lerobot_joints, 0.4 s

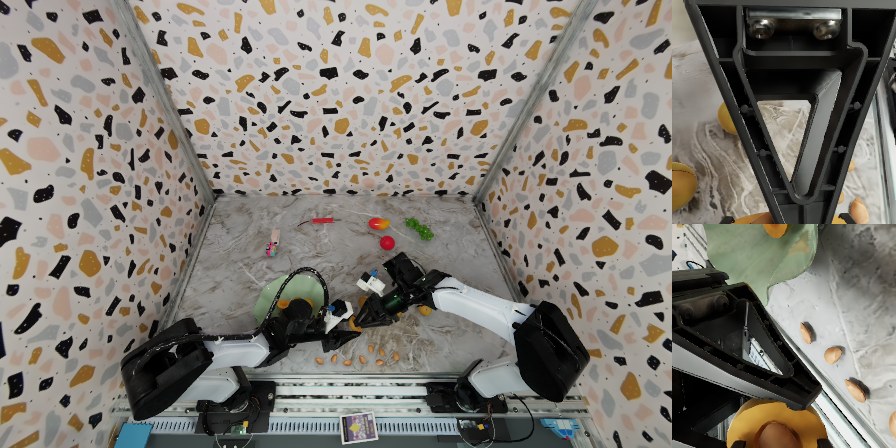R joints 38 83 49 -32 -53 31, 152 -22 126, -28 77 -57, 17 -54 -82, 29. L joints -52 74 14 41 25 2, 148 -2 113, 20 -93 -30, -97 -24 10, 44. Camera -137 54 876, 65 -1 -76, 0 -100 1
{"right_j1.pos": 37.5, "right_j2.pos": 83.0, "right_j3.pos": 48.5, "right_j4.pos": -31.8, "right_j5.pos": -52.7, "right_j6.pos": 31.5, "right_grip.pos": 32, "left_j1.pos": -52.2, "left_j2.pos": 74.4, "left_j3.pos": 14.1, "left_j4.pos": 40.5, "left_j5.pos": 24.6, "left_j6.pos": 2.0, "left_grip.pos": 48}

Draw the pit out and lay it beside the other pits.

{"right_j1.pos": 38.0, "right_j2.pos": 83.9, "right_j3.pos": 49.2, "right_j4.pos": -31.4, "right_j5.pos": -51.7, "right_j6.pos": 31.1, "right_grip.pos": 15, "left_j1.pos": -52.3, "left_j2.pos": 73.6, "left_j3.pos": 14.8, "left_j4.pos": 40.9, "left_j5.pos": 24.8, "left_j6.pos": 2.2, "left_grip.pos": 47}
